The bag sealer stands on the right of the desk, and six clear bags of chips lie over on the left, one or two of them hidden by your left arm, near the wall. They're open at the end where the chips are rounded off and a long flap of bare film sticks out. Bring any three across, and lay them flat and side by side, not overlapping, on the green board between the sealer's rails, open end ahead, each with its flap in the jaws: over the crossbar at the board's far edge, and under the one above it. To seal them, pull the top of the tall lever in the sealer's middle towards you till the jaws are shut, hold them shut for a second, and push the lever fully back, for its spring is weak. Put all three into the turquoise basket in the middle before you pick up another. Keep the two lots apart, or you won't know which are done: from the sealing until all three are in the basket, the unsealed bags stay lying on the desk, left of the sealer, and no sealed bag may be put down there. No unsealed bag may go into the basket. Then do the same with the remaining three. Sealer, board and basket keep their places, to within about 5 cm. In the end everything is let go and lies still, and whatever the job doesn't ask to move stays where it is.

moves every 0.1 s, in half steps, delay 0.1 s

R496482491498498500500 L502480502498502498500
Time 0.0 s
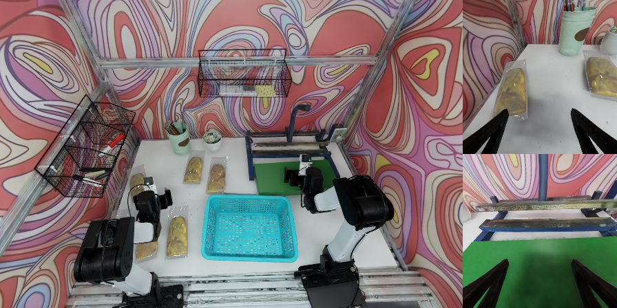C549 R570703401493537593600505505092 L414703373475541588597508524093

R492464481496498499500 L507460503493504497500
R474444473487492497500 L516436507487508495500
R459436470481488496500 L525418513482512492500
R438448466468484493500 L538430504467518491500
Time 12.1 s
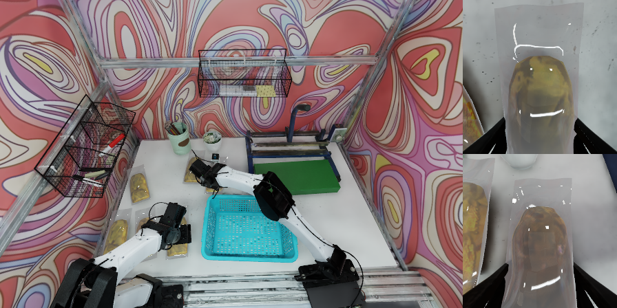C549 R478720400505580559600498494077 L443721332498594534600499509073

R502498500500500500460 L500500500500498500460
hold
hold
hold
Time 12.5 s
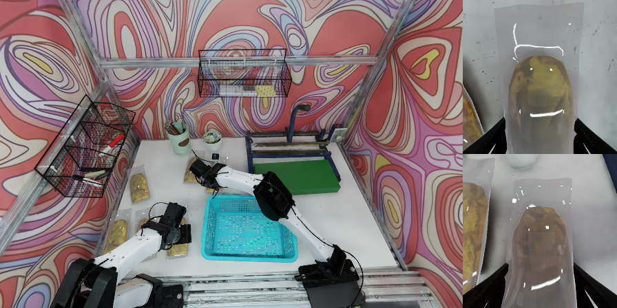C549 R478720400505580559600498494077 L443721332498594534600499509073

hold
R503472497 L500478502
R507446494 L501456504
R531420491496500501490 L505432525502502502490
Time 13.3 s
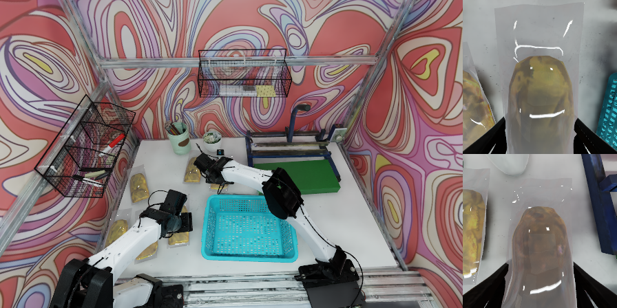C549 R487710397506583555600496494077 L445709340498593537599498510073

R557458500495498505490 L507474552505502503490
R551468499495496505490 L510470563509504502490
R553466499497494505490 L510468576513504503490
R569458495497492507490 L512466594513504503490
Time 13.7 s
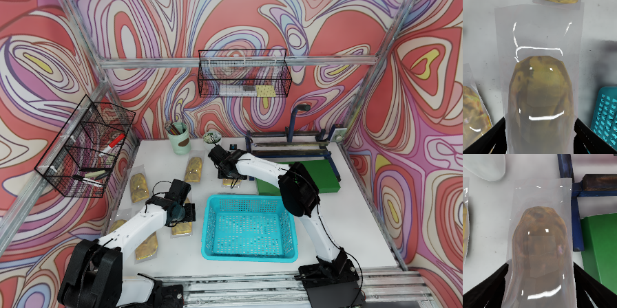C549 R500706396507586550600495494077 L447707348497593537599499510073

R550450504502494508490 L507468578515502503490
R550448512506496509490 L508468582516502501490
R547456510506494509490 L507468589517502502490
R564468503503492505490 L510470604517504502490
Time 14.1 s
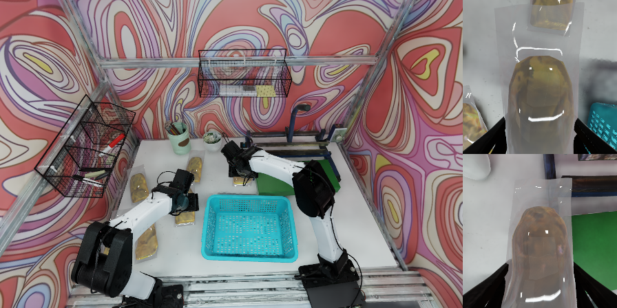C549 R511702395506588547600496495077 L449706358496592538600500510073

R544470505503494505490 L508472584516504501490
R543466511506494507490 L511470581516504501490
R541466512508494509490 L514470585516502501490
R557472506506494507490 L522470604517502502490
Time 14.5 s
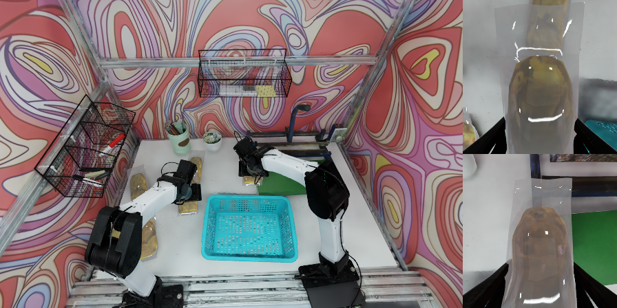C549 R521700395505589545600496497077 L451705370496591542600500509073

R563470509508494507490 L533474603515504503490
R563470515510494506490 L543476597515504501490
R554474513511494506490 L548476588513504501490
R550478514511492506490 L565482572508506500490
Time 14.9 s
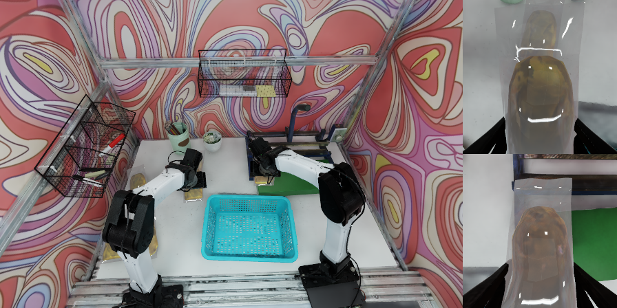C549 R533699394505589544600496498077 L455704384496589545600500509073

R550480514511492506490 L576490559504506501490
R548478514511494506490 L578496547
R547478517514494507490 L580504530498504500490
R545478517514494507490 L580510518496504501490
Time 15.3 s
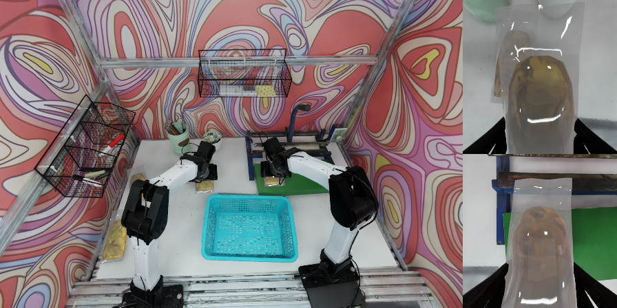C549 R544700394504589545600496499077 L467704394498588547600499505073

R545480517513494505490 L578510510494502501490
R545478517513494505490 L580516499490504502490
R543478517515494505490 L579518489488504501490
R541478518515494505490 L574520482486504501490
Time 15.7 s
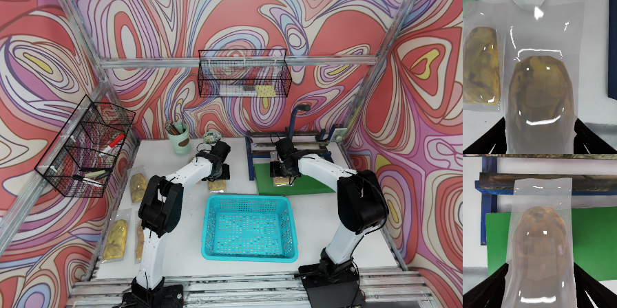C549 R553700394503589546600496499077 L481708395499590543600500502073

R549478518515494505490 L566532475486502501490
R556478521517494504490 L562542474485502499490
R563478519517494504490 L542554479487502499490
R563478519519492504490 L526560486491502498490
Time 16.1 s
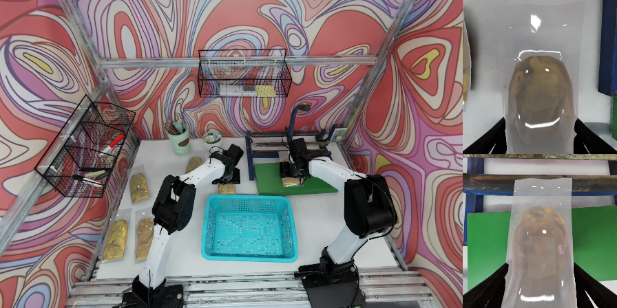C549 R564700394503588548600497499077 L491714392499593536600501500073

R560476520521492504490 L514538497
R556476521521490504490 L509520502
R556476521523490503490 L510506506
R554474523523490503490 L509502504
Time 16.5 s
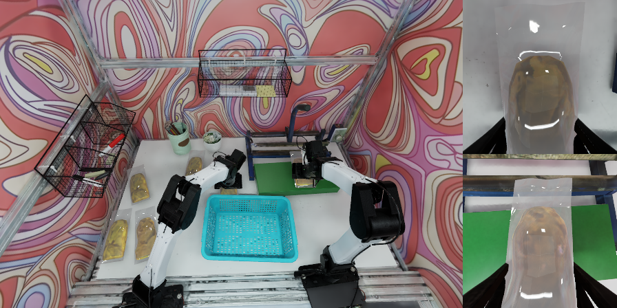C549 R577701393504586551600497498077 L492720390499594533600501500073

R554476521525490503490 L507502503
R554476523525490503490 L507504503
R554476521525490503490 L504504501
R554476523527490500490 L504504499
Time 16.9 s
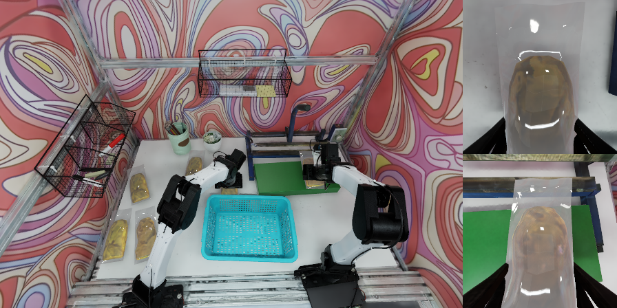C549 R588702393503584555600498498077 L493720391500594534600500500073

R547478529527490500490 L502504500
R542480534525488501490
R527488558521490502490
R514500573515490501490
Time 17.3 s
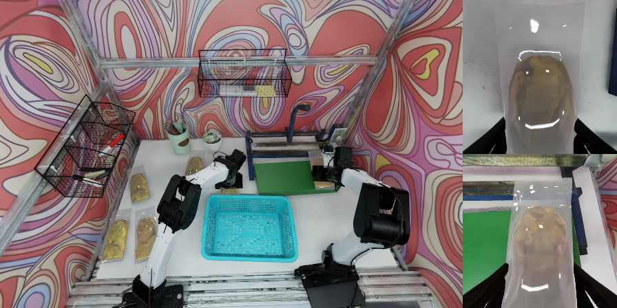C549 R599702394502580560600498499077 L493721391500594534600500500073

R500502567511490502490
R499490570513492501490
R496478568515494501490
R495478571515496501490
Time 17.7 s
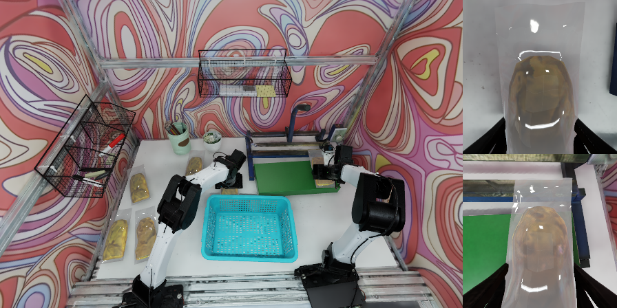C549 R600706399501581558600498501077 L493721391500594534600500500073

R493484563513496501490
R491488553511496502490
R492486547511498502490
R493488536508498500490
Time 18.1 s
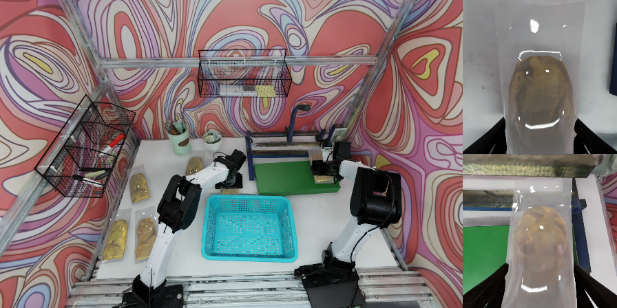C549 R600707404501581559600498502077 L493721391500594534600500500073

R494490528506498501490
R496496521
R498500517502500502490
R498500517
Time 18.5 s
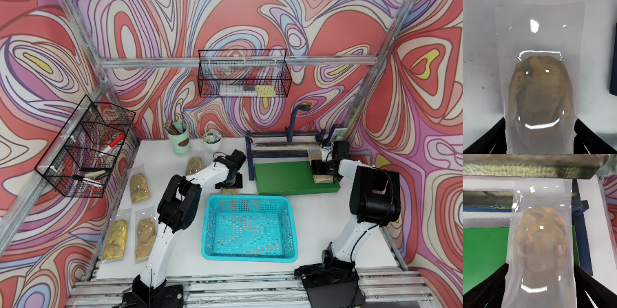C549 R600707405500581559600498502077 L493721391500594534600500500073

R498498517
R498496517
R496492519
R498492519
